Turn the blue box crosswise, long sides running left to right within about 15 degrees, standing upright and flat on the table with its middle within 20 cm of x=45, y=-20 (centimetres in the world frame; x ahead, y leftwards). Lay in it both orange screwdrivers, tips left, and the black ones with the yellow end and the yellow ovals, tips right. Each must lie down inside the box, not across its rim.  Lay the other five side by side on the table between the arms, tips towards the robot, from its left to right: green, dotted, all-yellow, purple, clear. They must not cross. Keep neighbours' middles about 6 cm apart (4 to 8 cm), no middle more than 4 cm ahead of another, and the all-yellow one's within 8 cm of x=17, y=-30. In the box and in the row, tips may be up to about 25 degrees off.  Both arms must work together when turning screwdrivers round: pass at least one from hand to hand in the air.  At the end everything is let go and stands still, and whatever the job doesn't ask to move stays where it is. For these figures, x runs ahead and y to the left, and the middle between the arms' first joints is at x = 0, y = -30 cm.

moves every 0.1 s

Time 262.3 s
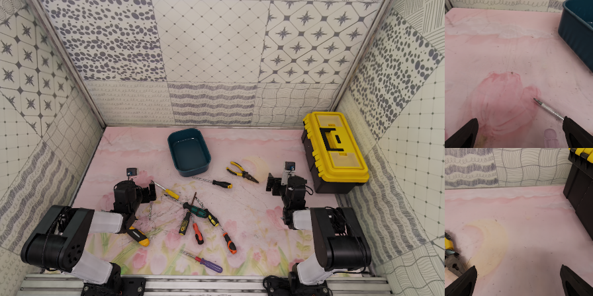C551 R564706380501540592600503498092 L418715373494551586600499507093

L499498496497500500500
L499496492493500501500
L500480494493500501500
L502464500495500500500
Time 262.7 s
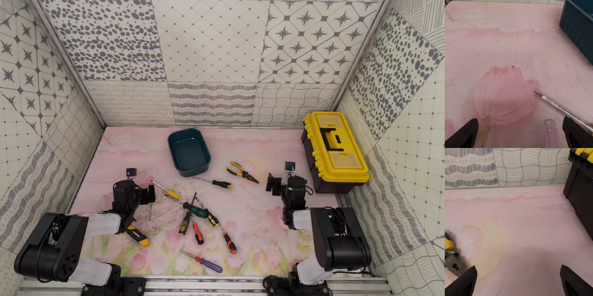C551 R564706380501540592600503498092 L418713371494555583600500507093

L509461513492497498492
L516469520486496497492
L526485530474492495482
L530496535466489493486
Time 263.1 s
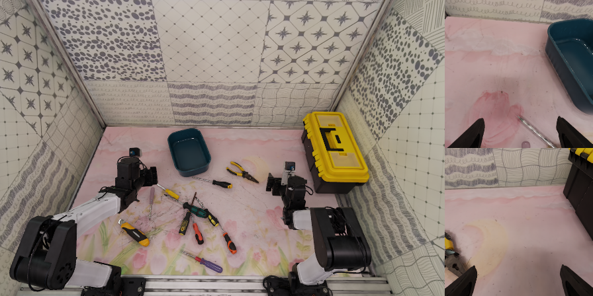C551 R564706380501540592600503498092 L425698383496562578600496508076

L533506538460487491479
L533511534457486490486
L532515528457486489480
L533517522458488487487
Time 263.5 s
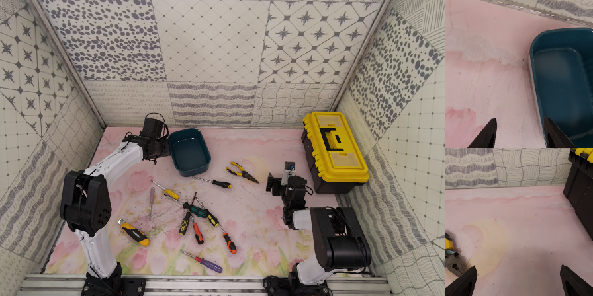C551 R564706380501540592600503498092 L437696403497582557598491519053

L528516512467491488488
L523513507475493490494
L513511491481496494500
L506508486487497497500
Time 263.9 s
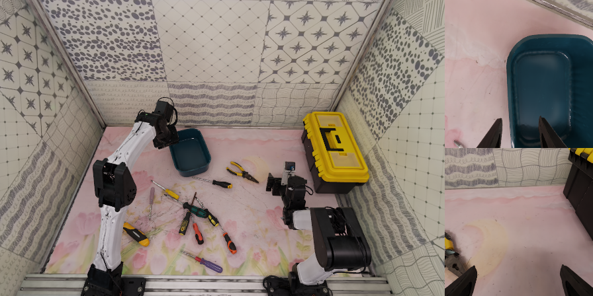C551 R564706380501540592600503498092 L445698414504592538595485529041

L502508481490498499500
L501505486493499500500
L502504491495499500500
L502503493496499500500
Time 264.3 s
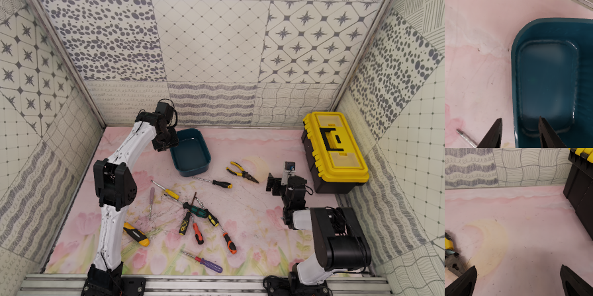C551 R564706380501540592600503498092 L445699410503595532594486530041

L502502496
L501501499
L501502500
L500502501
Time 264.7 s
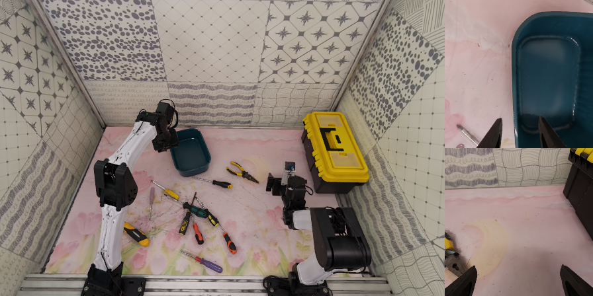C551 R564706380501540592600503498092 L446699409503595531594487531041

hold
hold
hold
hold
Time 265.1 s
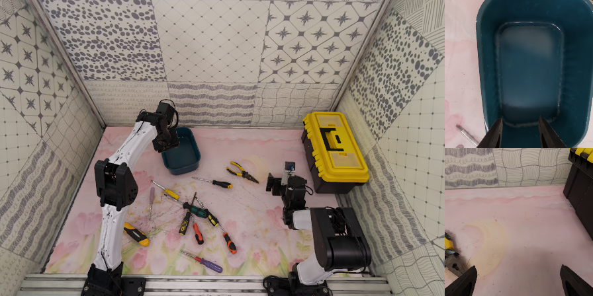C551 R564706380501540592600503498092 L446700409503595530594487531041

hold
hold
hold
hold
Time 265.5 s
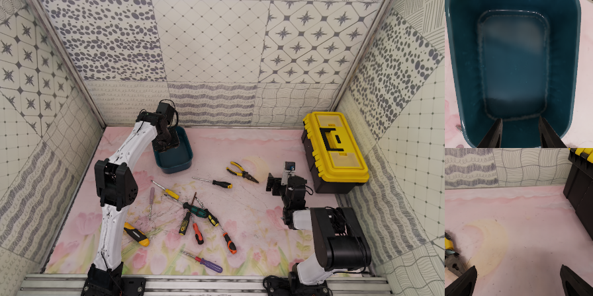C551 R564706380501540592600503498092 L446700409503595530594487531041

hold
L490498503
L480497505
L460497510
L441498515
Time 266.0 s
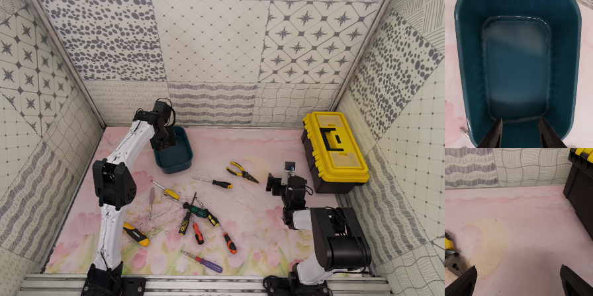C551 R564706380501540592600503498092 L441698411504595532594485532041

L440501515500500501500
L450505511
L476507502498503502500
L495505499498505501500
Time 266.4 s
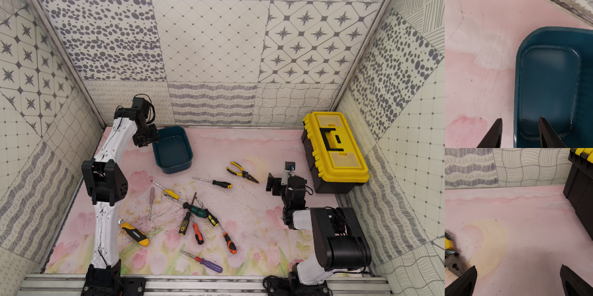C551 R564706380501540592600503498092 L424699416501594533593487536041

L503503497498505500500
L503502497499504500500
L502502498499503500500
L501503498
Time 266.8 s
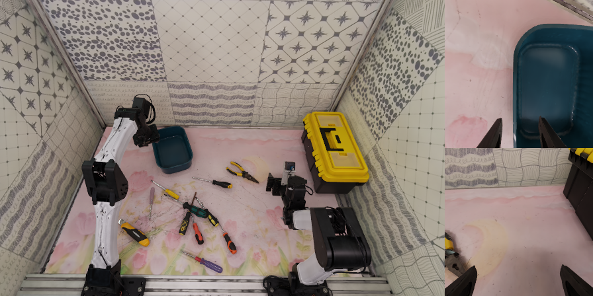C551 R564706380501540592600503498092 L425699416502595533593487533041

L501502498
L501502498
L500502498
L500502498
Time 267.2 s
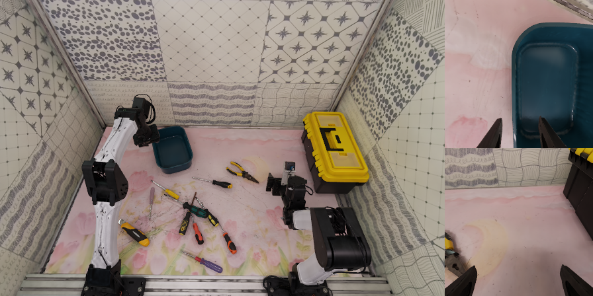C551 R564706380501540592600503498092 L425699416502595532594487532041

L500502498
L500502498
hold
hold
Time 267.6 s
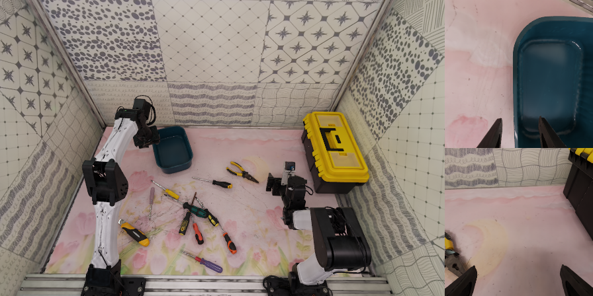C551 R564706380501540592600503498092 L425700415502595531594487532041

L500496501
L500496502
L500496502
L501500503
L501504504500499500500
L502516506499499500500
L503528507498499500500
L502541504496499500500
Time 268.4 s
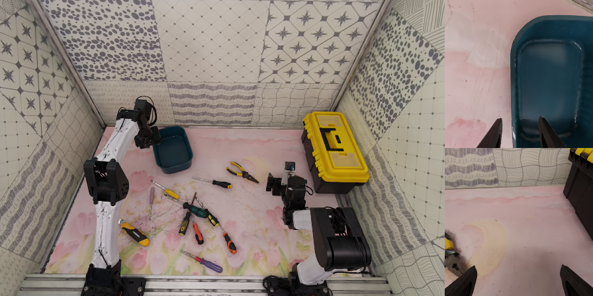C551 R564706380501540592600503498092 L426703416502595530594488532041

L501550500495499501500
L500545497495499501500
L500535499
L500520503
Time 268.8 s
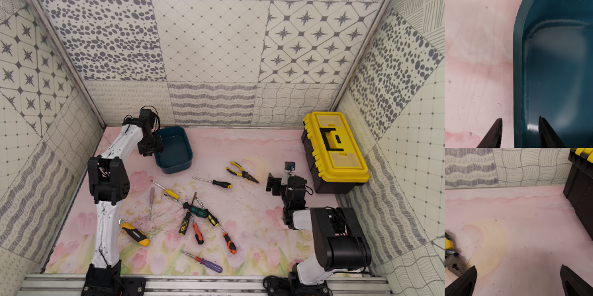C551 R564706380501540592600503498092 L426715413502597524594490532041

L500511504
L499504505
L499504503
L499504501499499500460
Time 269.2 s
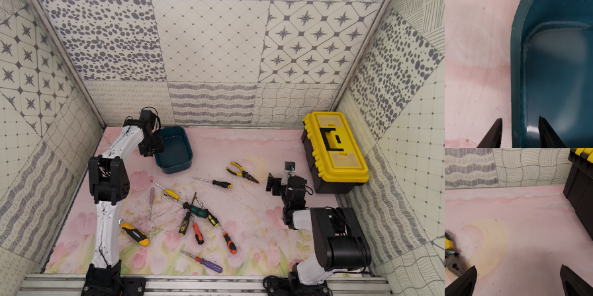C551 R564706380501540592600503498092 L426716414502597526594489532030

L499504501499499500460
L499504500499499500482
L497506497
L497503496
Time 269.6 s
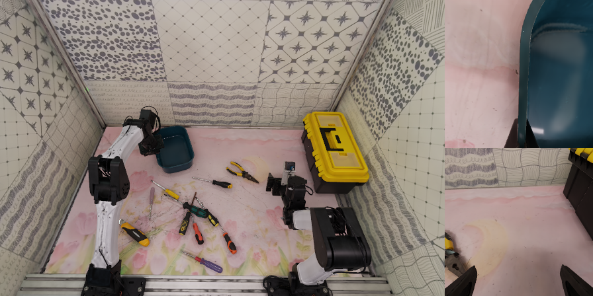C551 R564706380501540592600503498092 L427715415504596527594487532004

L496500496497499500500
L496492496498499499497
L497485497499500497497
L498483498500500497497
L500481500502500496497
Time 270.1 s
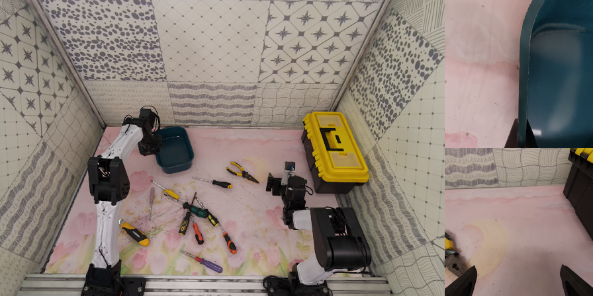C551 R564706380501540592600503498092 L427714413504597524594488532004

L499483503503500496497
L499483504503500496497
L499483505503500497497
L499483505504500497497
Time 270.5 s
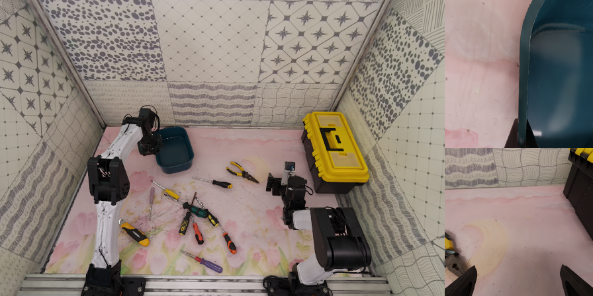C551 R564706380501540592600503498092 L427713413504597524594488532004

L499485506504500497497
L499488505503500497497
L499488505503500498497
L499489504503500498497
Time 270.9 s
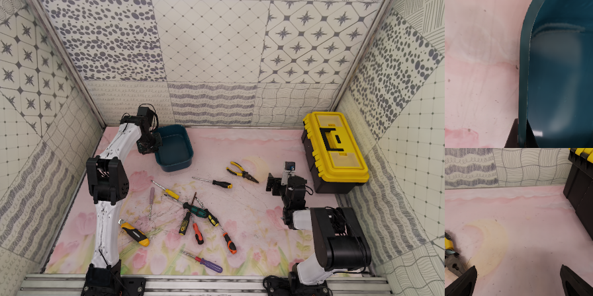C551 R564706380501540592600503498092 L426712414506597525593486533004

L500493502
L501496500
L501496500
L500496500
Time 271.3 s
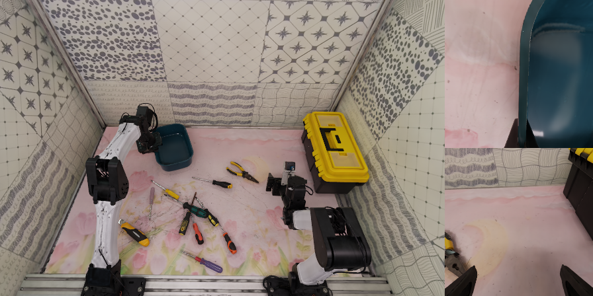C551 R564706380501540592600503498092 L427711414507596526593484532004

L500496500
L500496500
L500496500
L500496500
L500497500
L500498500
hold
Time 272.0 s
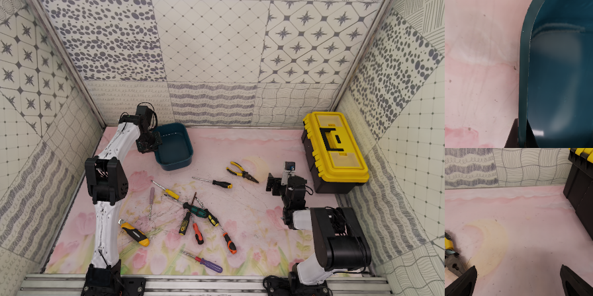C551 R564706380501540592600503498092 L427710414507596527593484532004

hold
hold
L500501499501496500497
L501500498502492500497
L501500487501482500497
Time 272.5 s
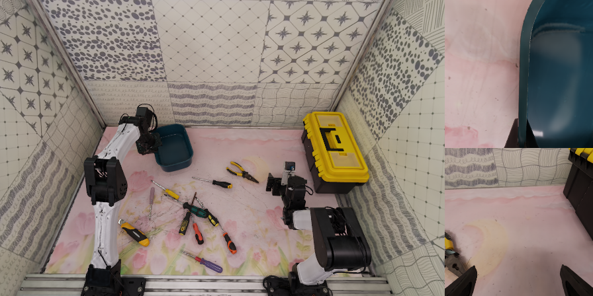C551 R564706380501540592600503498092 L426711412507596526592484535004

L501497481501473501497
L501496475501465501497
L505496474502461501497
L506498475501458502497
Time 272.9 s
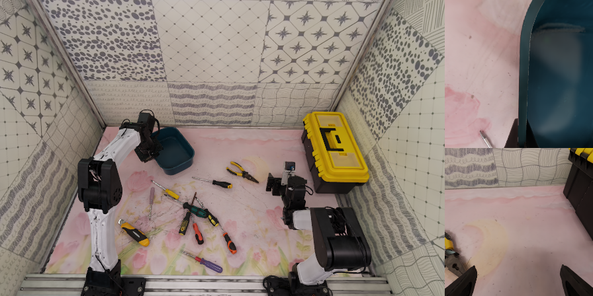C551 R564706380501540592600503498092 L427710403499597525579485560004

L505500475501456502497
L504501477500455503497
L503503474499454503497
L504501477500454504497
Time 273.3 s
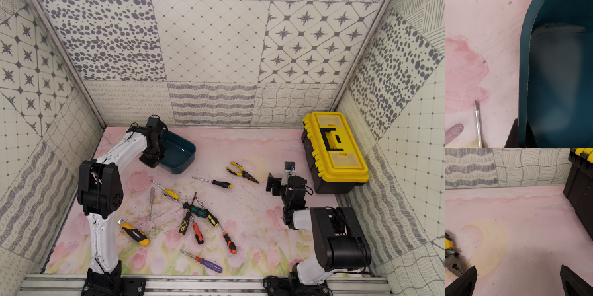C551 R564706380501540592600503498092 L431710397491597523554485583004

L504501476499454504497
L504504481499457504497
L503507486500461504497
L500514492499470505497
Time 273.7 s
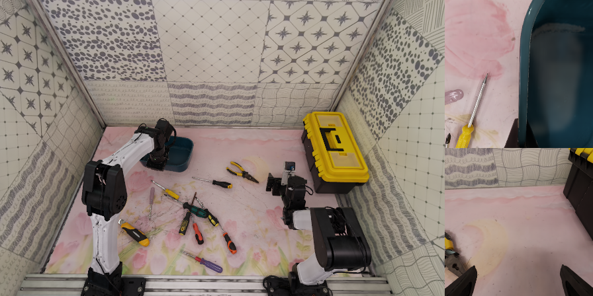C551 R564706380501540592600503498092 L435709391484597519519485597004

L498524495497478505497
L495529495495486506497
L494530494494491506497
L494524494495495507497
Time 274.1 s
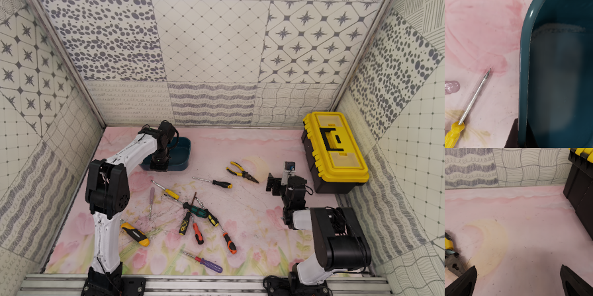C551 R564706380501540592600503498092 L436712391482597517503484599004

L494520494495497507497
L494520494494498507497
L494519493494498507497
L494519493494498507497
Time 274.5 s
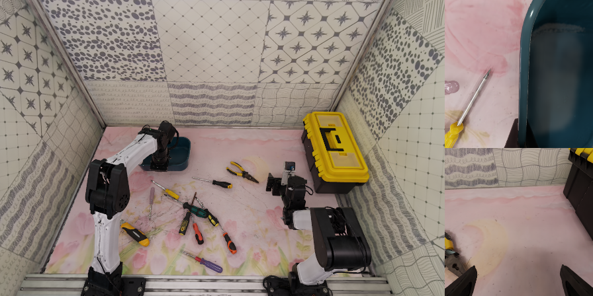C551 R564706380501540592600503498092 L435712391482597517502483599004

L494519494494498506497
L495517495495498505540
L496509495497499504540
L498505495497499502534
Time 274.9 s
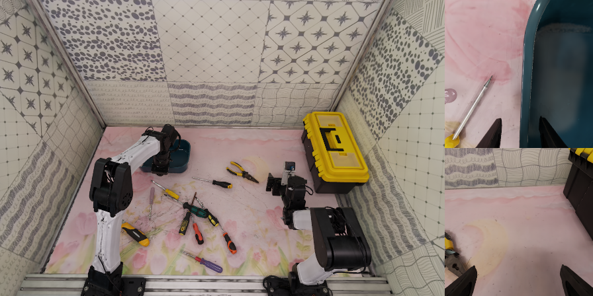C551 R564706380501540592600503498092 L434717391477596514501486599044

L499501496498500501509
L500501497
hold
hold
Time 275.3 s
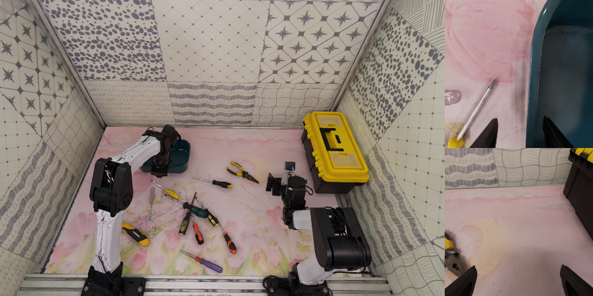C551 R564706380501540592600503498092 L434717390476596512501488599050

hold
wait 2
L500492496499501500500
L498484491498500500500
L499467493
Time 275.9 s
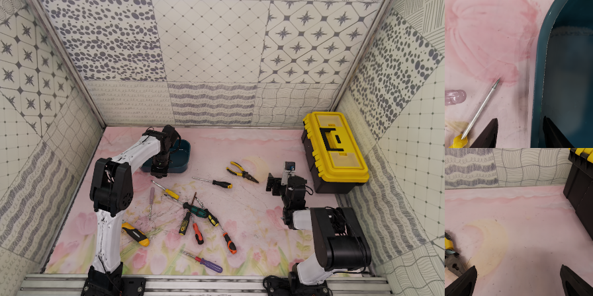C551 R564706380501540592600503498092 L433716389475596510501490599050

L500450497501500499500
L507444499503502498500
L511450495502504498500
L523463476499509497500
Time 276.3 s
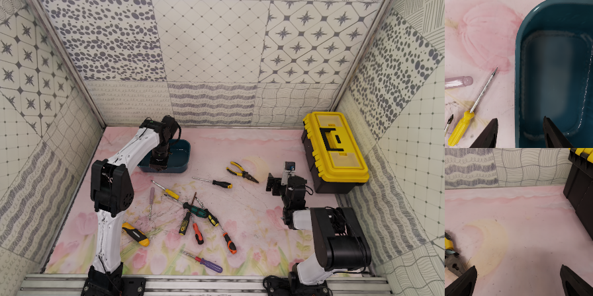C551 R564706380501540592600503498092 L436704390476596513503487599050

L532471463498514496500
L543476450497518495500
L548478445497521494500
L551483445497522493500
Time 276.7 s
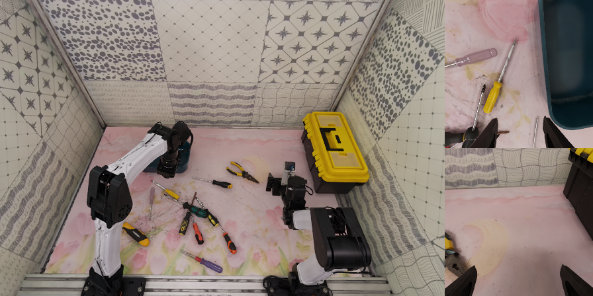C551 R564706380501540592600503498092 L448699378479597513518491598050

L550488446496522493500
L550493447496522492500
L551495448496522492500
L551497448496521492500
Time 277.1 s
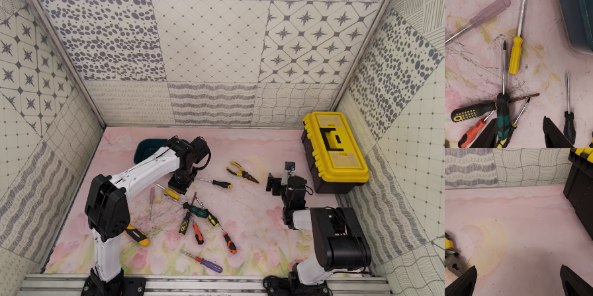C551 R564706380501540592600503498092 L464698360485598511541496591050

L552497449497521492500
L551499449496521492505
L550501449496521492505
L550502449495520493500
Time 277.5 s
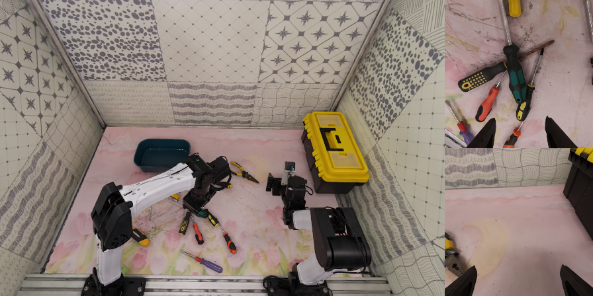C551 R564706380501540592600503498092 L483700341492599510563498577055

L550505449494520493500
L550510449493520494500
L551516450493520495500
L550518454493519496500
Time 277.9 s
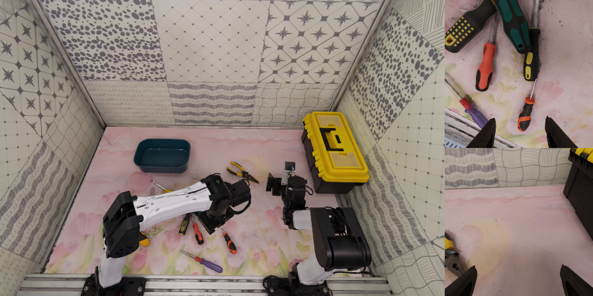C551 R564706380501540592600503498092 L496703326495600506577500564055

L548516456493518496500
L539511467494514496500
L529507475495511496500
L516502487496506496500
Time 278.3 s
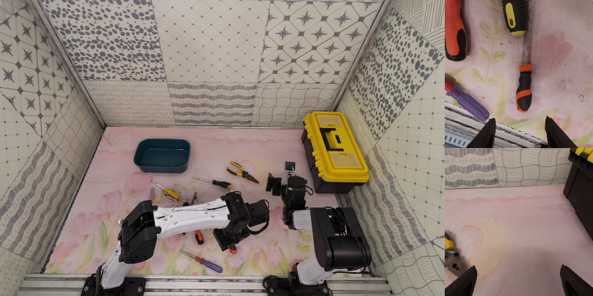C551 R564706380501540592600503498092 L509708313496600502587502549055

L509499494497503497500
L505498498498501497500
L505498499498501497500
L503499499498501498500
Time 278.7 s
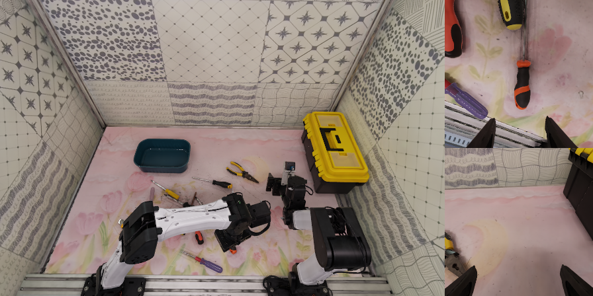C551 R564706380501540592600503498092 L510708312497600501588502548055

L503499499498501498500
L503499499
L503499500
L502499500
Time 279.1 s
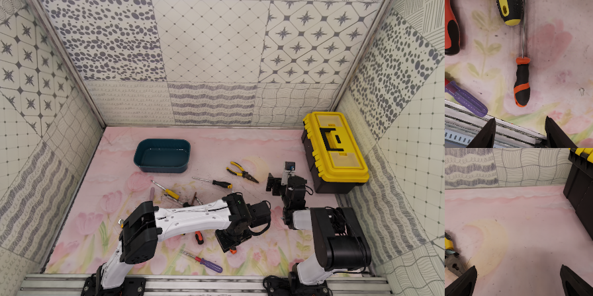C551 R564706380501540592600503498092 L511708312498600499588502547055

hold
hold
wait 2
L504505503501500498500
L508512505502501496500
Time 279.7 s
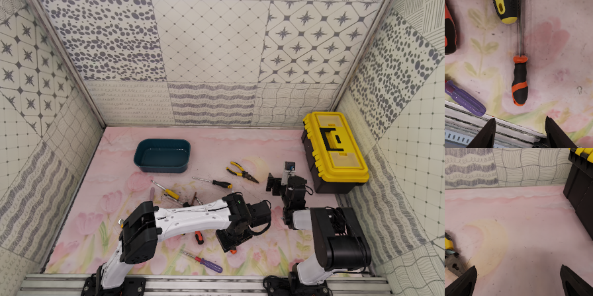C551 R564706380501540592600503498092 L511708312499600499588501547055

L505527505501501497500
L499541504
L494545503499501502500
L494543503499500502500
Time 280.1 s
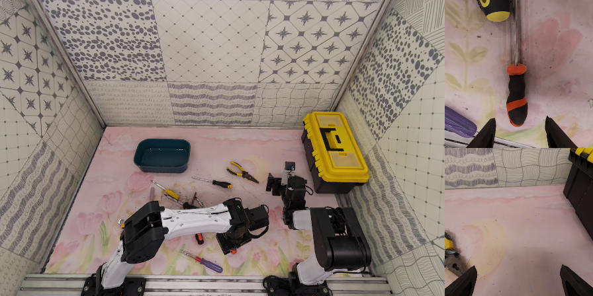C551 R564706380501540592600503498092 L512718312501600500589499545055

L496532502
L496522501500500501500
L498513501
L497509501
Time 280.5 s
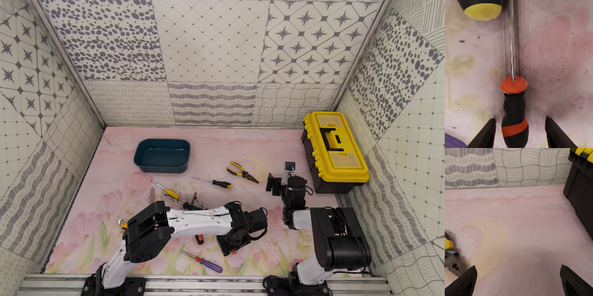C551 R564706380501540592600503498092 L512723313502600500589499545055

L494509500
L493508500
L492509499499499503493
L492508499499499503493
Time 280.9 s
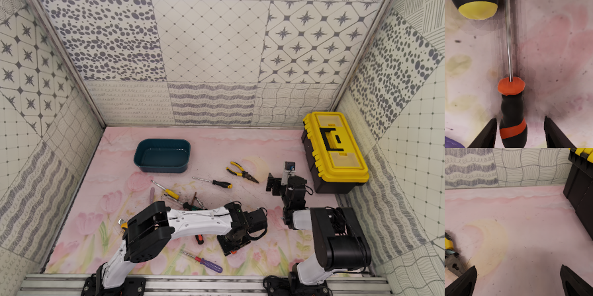C551 R564706380501540592600503498092 L512724313502600500589499545051

L491507499499499504460
L492504499499500504463
L493496499499500503480
L490489498499500504487
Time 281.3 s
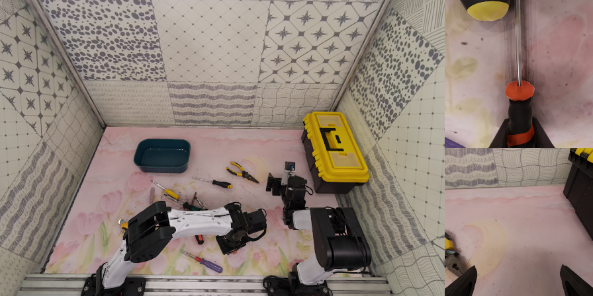C551 R564706380501540592600503498092 L511725312500600499589500545025

L493475499499500503487
L496460500500499502487
L502456503501499499490
L504458503501499497490
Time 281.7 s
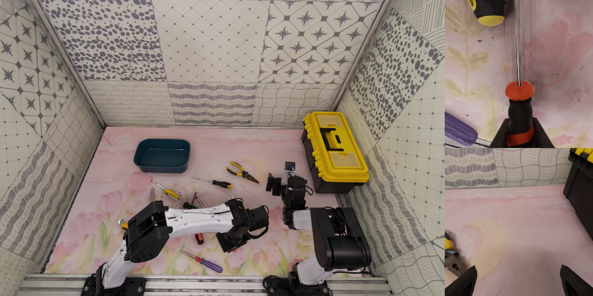C551 R564706380501540592600503498092 L511719312498600498589503545025

L499469501
L498476500
L499479501
L501479501502499497490
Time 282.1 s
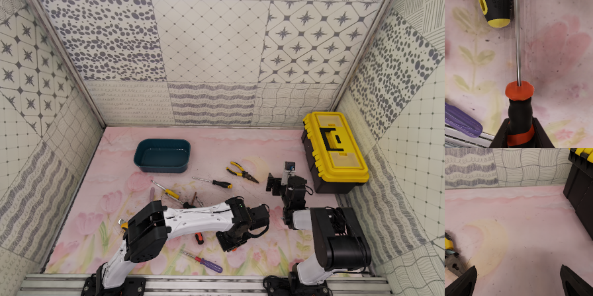C551 R564706380501540592600503498092 L510717312496600498589505545025

L502479502502499496490
L503479502502499496490
L503480502502500496490
L502485502501500497490
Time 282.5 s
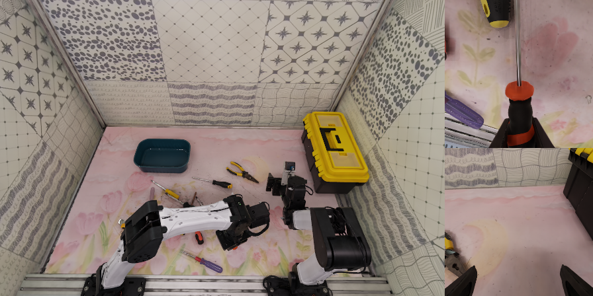C551 R564706380501540592600503498092 L511712313499600499589501545025

L500494501
hold
L499504500
L499504500
L499503500
L499504500
L499503500
L499503500
L500503500
L500503500
L500503500
L495500505500498501490
L489496511500495501490
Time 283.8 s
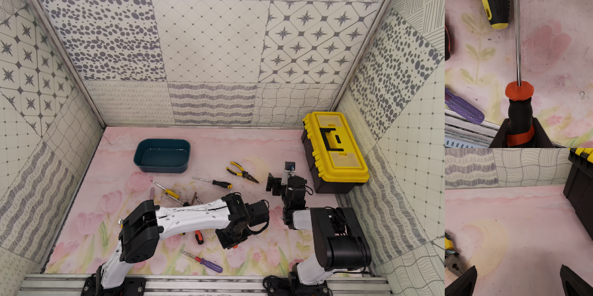C551 R564706380501540592600503498092 L511711313500600499589500545025

R500505498497500500500 L479485525501490499490
R500510495495500500500 L470475536501487498490
R492511490491498500500 L465463546503483495490
R485509485489496499500 L465455551504482493490
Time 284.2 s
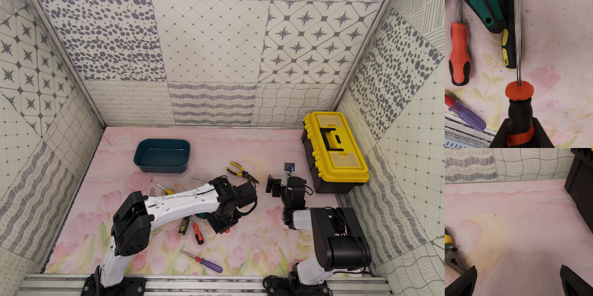C551 R563708378500545589600503498092 L502705327502600500581498558025

R467502475484490498494 L464459552504481493490
R452495467481486498494 L464464552504481494490
R442494460476484496491 L465468555505481494490
R441499454471483494494 L465468556506481493490
